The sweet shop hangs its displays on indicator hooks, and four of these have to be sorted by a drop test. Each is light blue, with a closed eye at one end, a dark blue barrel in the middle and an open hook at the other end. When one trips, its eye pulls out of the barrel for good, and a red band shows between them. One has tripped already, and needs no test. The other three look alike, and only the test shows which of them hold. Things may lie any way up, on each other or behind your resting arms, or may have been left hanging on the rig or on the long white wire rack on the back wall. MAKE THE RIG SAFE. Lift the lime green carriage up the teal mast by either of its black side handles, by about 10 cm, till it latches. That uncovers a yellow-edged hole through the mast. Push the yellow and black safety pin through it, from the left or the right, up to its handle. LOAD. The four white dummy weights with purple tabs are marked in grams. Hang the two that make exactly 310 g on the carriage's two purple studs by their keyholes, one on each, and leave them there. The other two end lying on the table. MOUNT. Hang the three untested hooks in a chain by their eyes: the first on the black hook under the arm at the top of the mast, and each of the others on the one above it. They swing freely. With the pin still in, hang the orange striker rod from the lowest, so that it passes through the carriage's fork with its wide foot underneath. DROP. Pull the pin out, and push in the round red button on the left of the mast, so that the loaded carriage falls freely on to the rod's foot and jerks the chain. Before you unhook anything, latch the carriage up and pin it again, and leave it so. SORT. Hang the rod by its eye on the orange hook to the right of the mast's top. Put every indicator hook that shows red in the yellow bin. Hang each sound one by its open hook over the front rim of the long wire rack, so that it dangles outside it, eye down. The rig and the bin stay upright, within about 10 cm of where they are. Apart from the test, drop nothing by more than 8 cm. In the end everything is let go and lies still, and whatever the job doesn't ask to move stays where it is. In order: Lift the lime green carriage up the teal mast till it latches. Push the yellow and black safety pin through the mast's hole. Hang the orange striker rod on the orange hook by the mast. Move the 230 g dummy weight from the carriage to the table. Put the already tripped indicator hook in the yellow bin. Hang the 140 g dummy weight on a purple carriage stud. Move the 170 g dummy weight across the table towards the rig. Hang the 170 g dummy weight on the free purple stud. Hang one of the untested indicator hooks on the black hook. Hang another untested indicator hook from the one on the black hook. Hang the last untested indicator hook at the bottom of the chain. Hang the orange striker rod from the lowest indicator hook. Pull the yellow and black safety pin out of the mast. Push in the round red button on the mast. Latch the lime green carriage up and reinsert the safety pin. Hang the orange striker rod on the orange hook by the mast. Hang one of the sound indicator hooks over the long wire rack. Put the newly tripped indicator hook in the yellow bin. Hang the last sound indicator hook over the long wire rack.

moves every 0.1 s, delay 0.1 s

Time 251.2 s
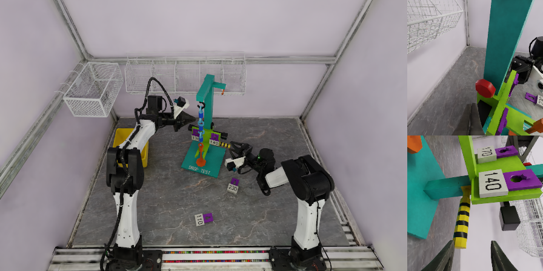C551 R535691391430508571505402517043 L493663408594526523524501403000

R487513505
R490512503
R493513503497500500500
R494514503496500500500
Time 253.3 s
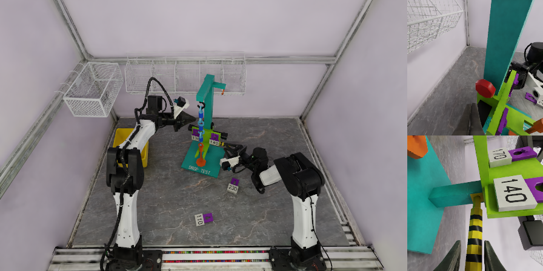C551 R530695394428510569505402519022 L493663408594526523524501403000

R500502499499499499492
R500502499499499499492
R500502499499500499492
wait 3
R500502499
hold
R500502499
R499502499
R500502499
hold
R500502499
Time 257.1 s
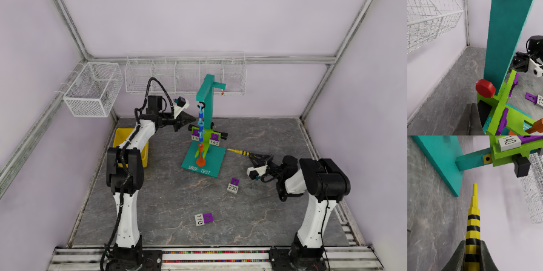C551 R561701383430517569504404528017 L493663408594526523524501403000

R507479498510498501490
R504479499510498501490
R503478500510498501490
R503479500510499500490
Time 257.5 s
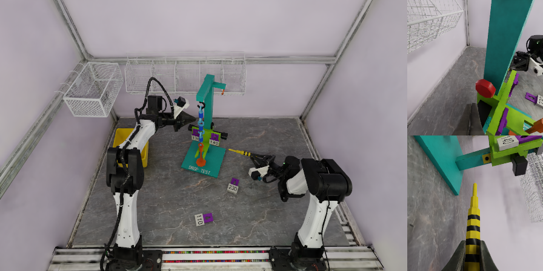C551 R562701382429516569505404528017 L493663408594526523524501403000

R504479501510499500490
R504479501510499501490
R503481501510499501490
R501485500508499501490
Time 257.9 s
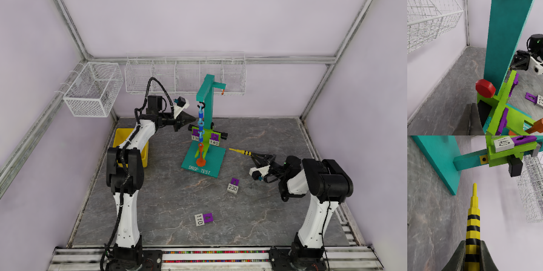C551 R563698383429513569504403523017 L493663408594526523524501403000

R500489500505500501490
R500494500
R501497500
R501499501
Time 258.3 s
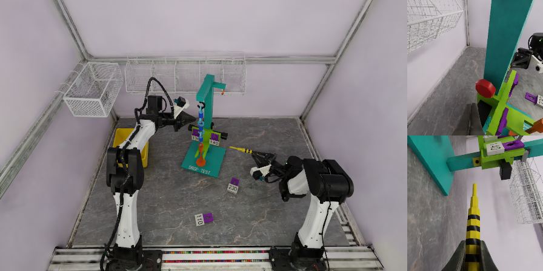C551 R562695382428509569505402518017 L493663408594526523524501403000

hold
hold
hold
hold
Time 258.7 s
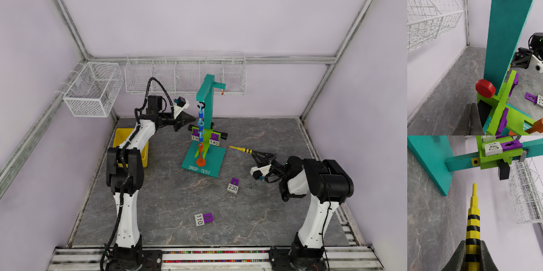C551 R562695382428509569505402519017 L493663408594526523524501403000

hold
hold
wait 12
L509499498
L519496495
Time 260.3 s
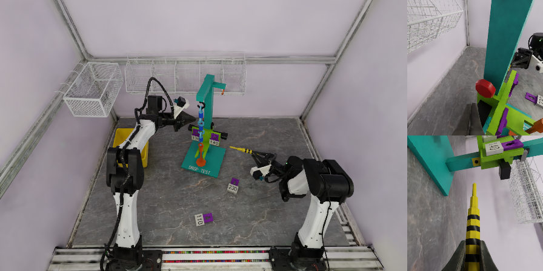C551 R563695382428510569505402519017 L493663408594526523524501403000

L520497494
L517498493
L510498494
L506496495
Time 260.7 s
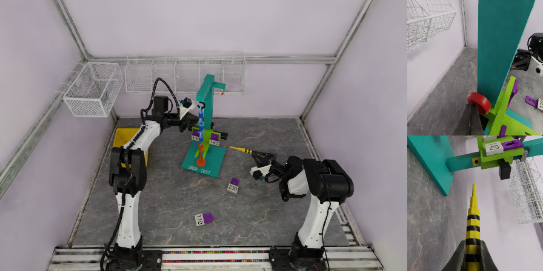C551 R563695382428510569505402519017 L499664407594527523523502403000

L509495494
L511495493
L510496493
L510496492
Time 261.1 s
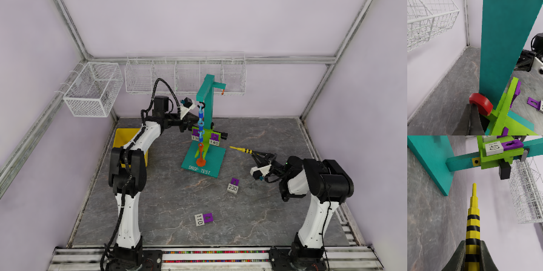C551 R563695382428510569505402519017 L499664407593527525526502403000

L502496494
L495496496
L491497497
L489496497
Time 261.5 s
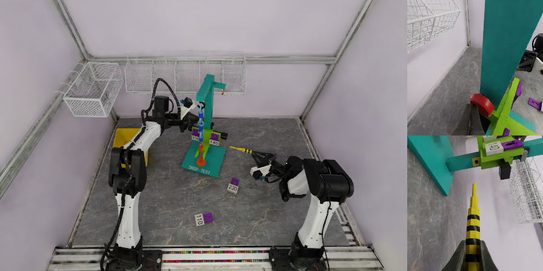C551 R563695382428510569505402519017 L499664407593527525526502403000

L489497498
L487499500
L487501500
L488503500
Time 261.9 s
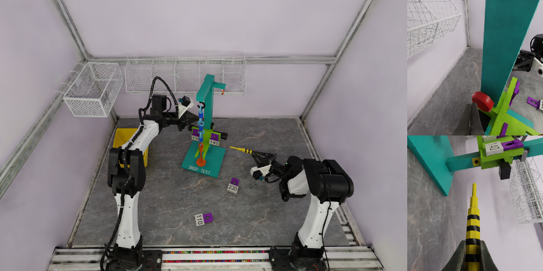C551 R563695382428510569505402519017 L497661408593527525525503403000

L488506500
L488507501498502499500
L491509501497502499500
L493511500497502499500
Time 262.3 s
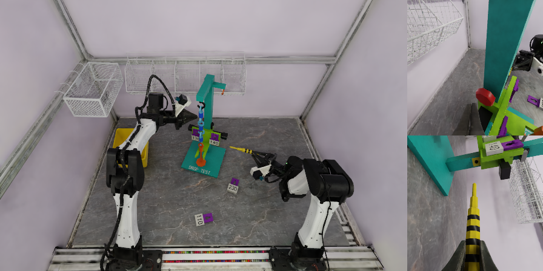C551 R563695382428510569505402519017 L494660408593526525525504403000

L496512500496502499500
L497513500496502500500
L497513500497501500500
L497513500497501500500
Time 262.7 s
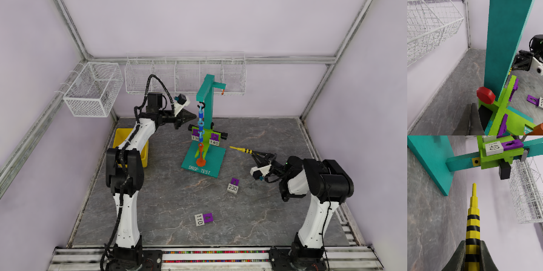C551 R563695382428510569505402519017 L494660408593526525525504403000

L497512500497501499500
L497510500497501499500
L499508499
L500504498
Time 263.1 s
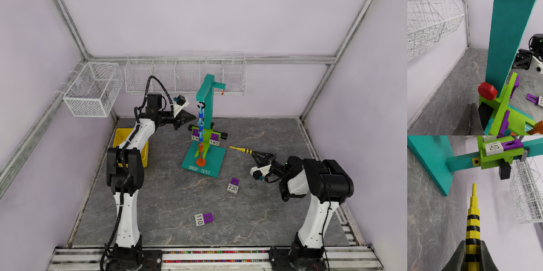C551 R563695382428510569505402519017 L493662409594526523524502403000

L501502498
hold
hold
L501498500
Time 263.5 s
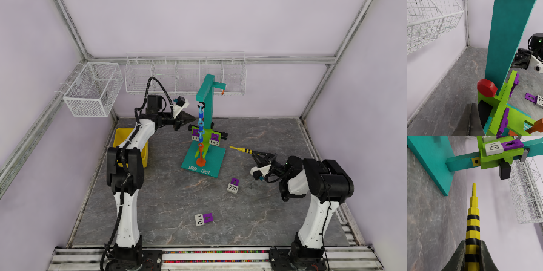C551 R563695382428510569505402519017 L493663408594526523523501403000

L501498500
L501498500
L501498500
L501498500
L500498500
L500498500
L506497498
L512497495
L515496495
L518492494
L516487496
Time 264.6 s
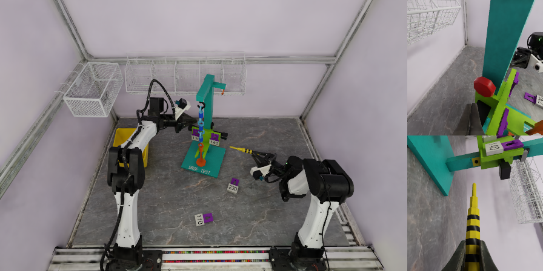C551 R563695382428510569505402519017 L495666407594526521522499403000

L513485497503498501500
L510483497503498501500
L510484497503498500500
L510485496502497500500
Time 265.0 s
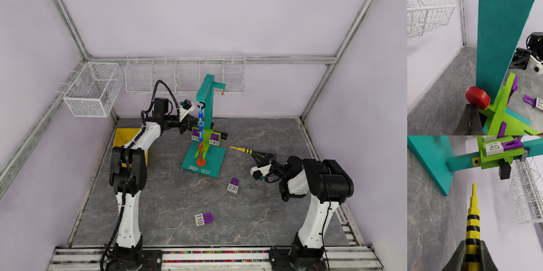C551 R563695382428510569505402519017 L499666406594526521522500402000

L513485495502498500500
L513484495
L513484495
L503485497
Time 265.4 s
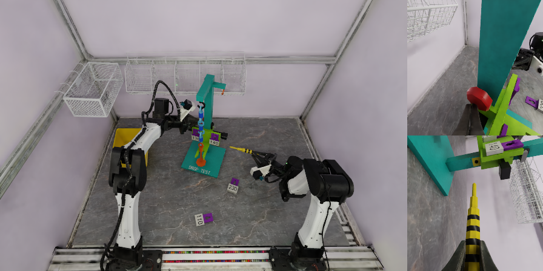C551 R563695382428510569505402519017 L499666407593527523524499403000

L497485499
L492485500
L491485501
L490486501
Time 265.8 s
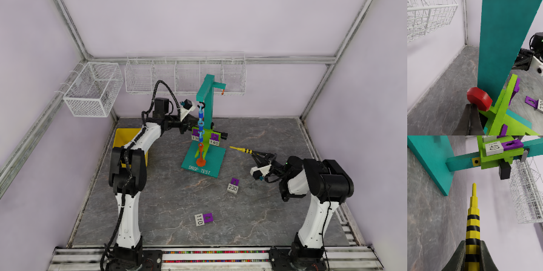C551 R563695382428510569505402519017 L499666406594527523524499403000

L488488503
L487491503
L488493504
L489496504
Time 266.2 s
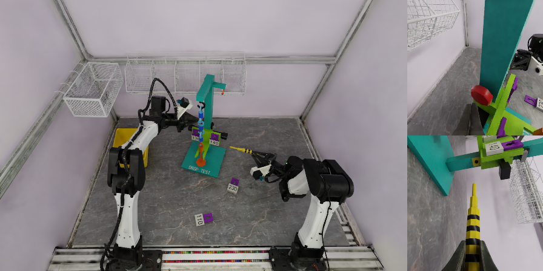C551 R563695382428510569505402519017 L496663407594526523524501403000

L490497504
L492500504
L494502503
L496502503
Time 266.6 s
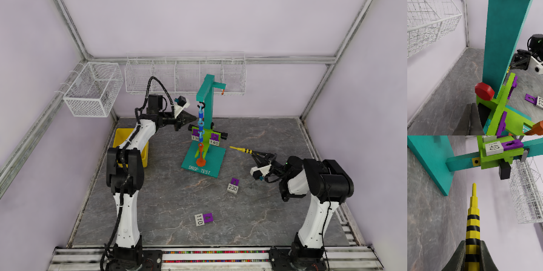C551 R563695382428510569505402519017 L493662408594526523523502403000

L498501502
L498500503
L498500503
L498501503
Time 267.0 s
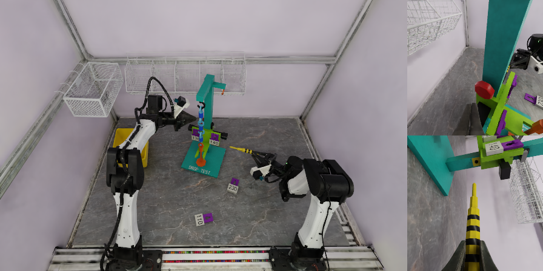C551 R563695382428510569505402519017 L493662408594526523523501403000

L498501502
L498501501
hold
hold
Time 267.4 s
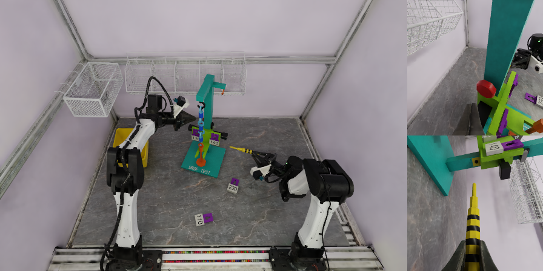C551 R563695382428510569505402519017 L493663408594526523523501403000

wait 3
L506499498
L512499496
L517499494
L519500494
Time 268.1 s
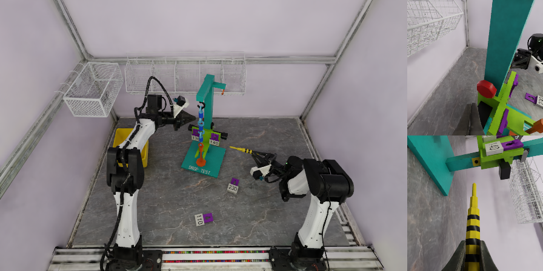C551 R563695382428510569505402519017 L493663408594526522523502403000

L519499493
L517494494
L513492495501497501500
L513490495502497501500
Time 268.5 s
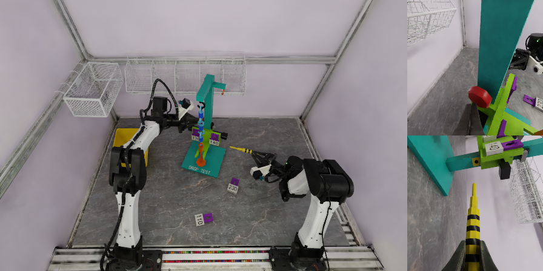C551 R563695382428510569505402519017 L498665407594526520521500402000

L513488494502497500500
L514486493503498500500
L513484492503498500500
L513484492
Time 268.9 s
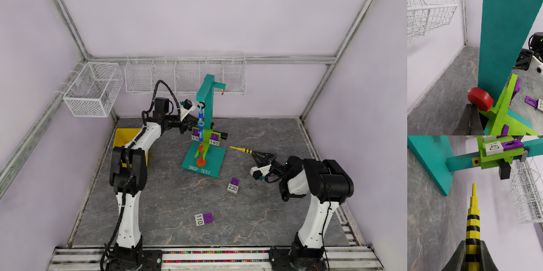C551 R563695382428510569505402519017 L499666407594527523524500403000

L504485495
L497485497
L492485498
L491485498
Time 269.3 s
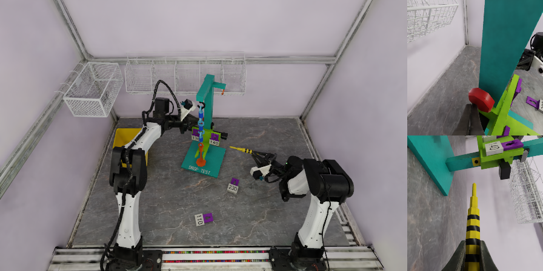C551 R563695382428510569505402519017 L499666407593527523524499403000

L490486499
L489489500
L489490500
L491492500
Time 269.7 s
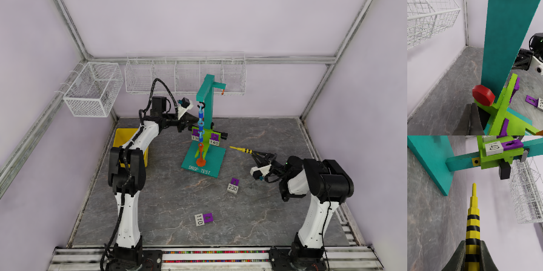C551 R563695382428510569505402519017 L496664408594526523524501403000

L492495500
L492497501
L493499501
L495501500
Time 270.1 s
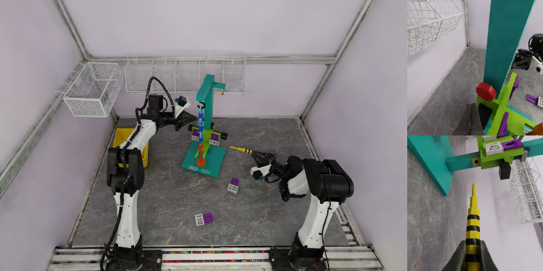C551 R563695382428510569505402519017 L494662408594526524524502403000

L498502499
hold
hold
hold
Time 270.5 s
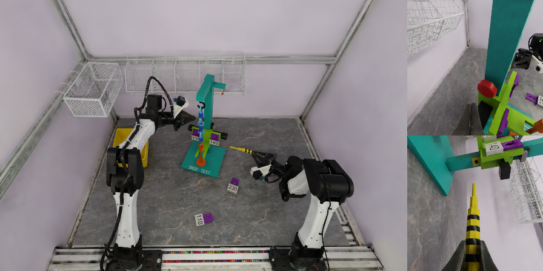C551 R563695382428510569505402519017 L493662408594526523524502403000

L507501497
L514500495
L518501493
L520501492
L519498493
L515492495
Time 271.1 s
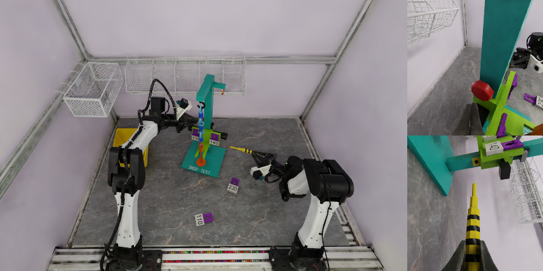C551 R563695382428510569505402519017 L497666407594526521522500402000

L512487497502498500500
L511486496502497500500
L512486495502498500500
L513486494502498500500
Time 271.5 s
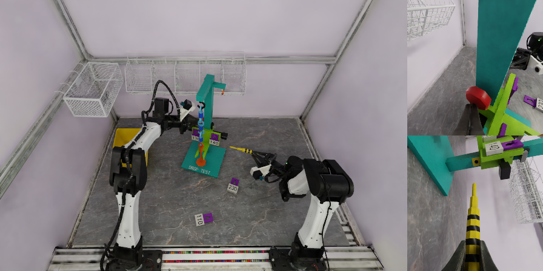C551 R563695382428510569505402519017 L499666406594526521522499403000

L513486493
L516486491
L518486490
L519487489
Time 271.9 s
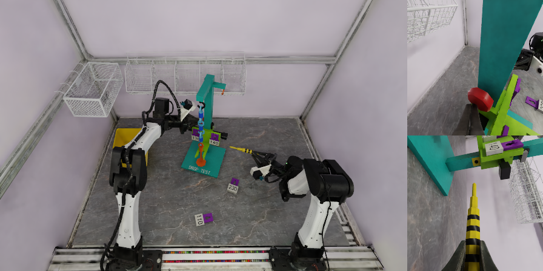C551 R563695382428510569505402519017 L500666407593527523524500403000

L518486489
L518487489
L518487488
L518486488502502499500
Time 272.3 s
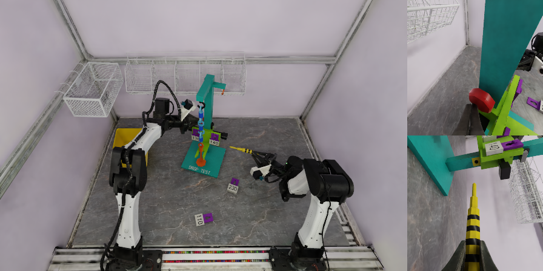C551 R563695382428510569505402519017 L500666407593527524525500403000

L518487488502502499500
L516487489502503499500
L511487491502503499500
L511488491502504498500
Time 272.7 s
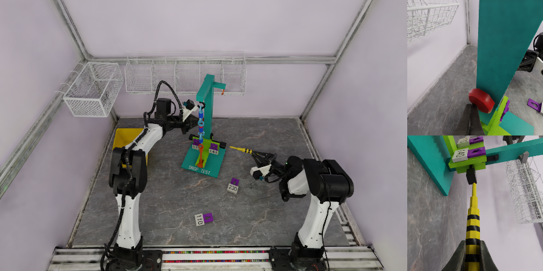C551 R563695382428510569505402519017 L501666407592528526527500404000

L510488491502504498500
L510488492503504498500
L510488491503505498500
L510489491503505498500
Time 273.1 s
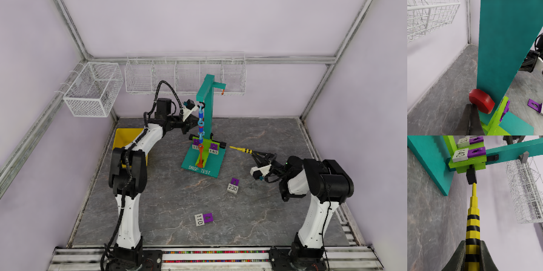C551 R563695382428510569505402519017 L501666407592529527528499404000

L510488491503505498500
L510488491503505498500
L510488492503505498500
L510489491503505498500
L510489491503505498500
L510488491503505498500
L510488491503506497500
L510489491503506497500
L501488495503505497500
L493488497503505497500
L487488499503505498500
L486488500502505497500
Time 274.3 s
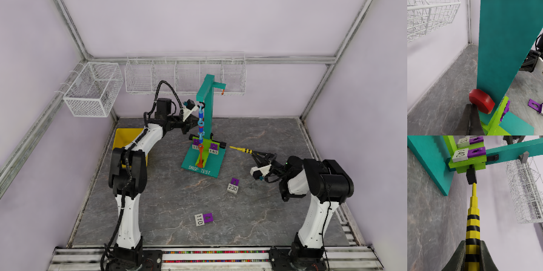C551 R563695382428510569505402519017 L501666406592529527529500404000

L482489501502505497500
L479493504502504498500
L477497506
L475501508
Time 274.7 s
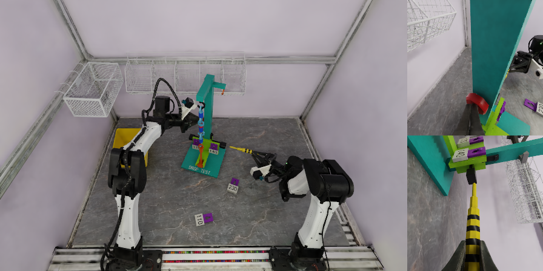C551 R563695382428510569505402519017 L500661405594526523523502403000

L474508510
L472512512498498501500
L471513513497497501500
L473515514497497501500
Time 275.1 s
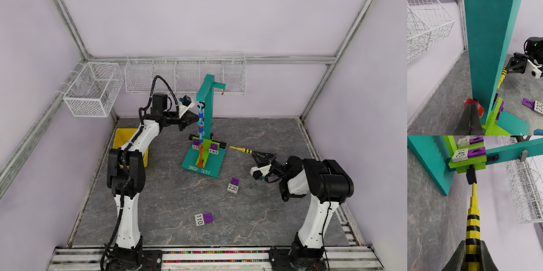C551 R563695382428510569505402519017 L499658405594525521521503402000

L474518514497496501500
L475520516497495502500
L475521517497495502500
L475521517497494502500
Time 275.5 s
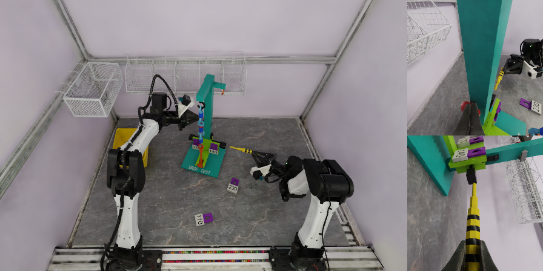C551 R563695382428510569505402519017 L499657404595524519519504402000

L475521517497494502500
L478520516497494502500
L484515511497496502500
L494507505
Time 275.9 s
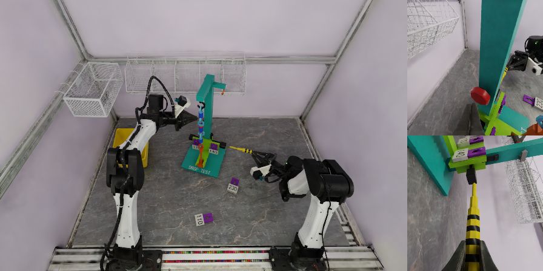C551 R563695382428510569505402519017 L493662408594525522523501403000

hold
L501498501
hold
hold
